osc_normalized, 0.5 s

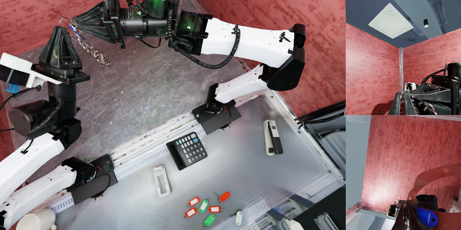R 211 15 450, 36 92 13, 17 7 -98, 2. L 198 59 452, 48 -57 67, -76 -65 0, 4. Camera -142 -30 714, 27 -12 -95, -47 -88 -2

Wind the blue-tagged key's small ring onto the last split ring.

[0.021, 0.006, -0.064, -0.053, 0.053, -0.007, 1.00, -0.033, 0.025, 0.001, 0.159, 0.117, -0.010, 0.73]
